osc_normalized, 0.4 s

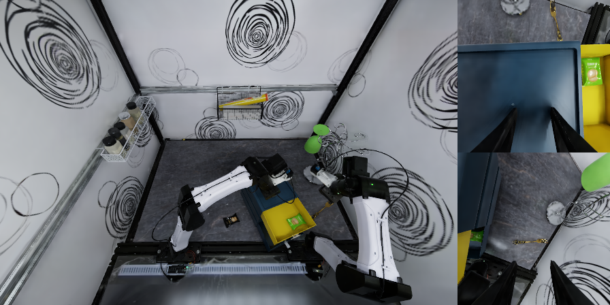R 195 -353 266, 44 -11 -89, 54 -76 36, 51. L 204 -117 236, 13 -41 -90, -95 -33 1, 52. Camera -129 73 893, 65 -1 -76, -1 -100 0

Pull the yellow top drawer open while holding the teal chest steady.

[0.001, 0.000, -0.001, 0.004, 0.008, -0.003, -0.09, -0.312, -0.125, -0.019, 0.029, 0.004, -0.023, -0.15]
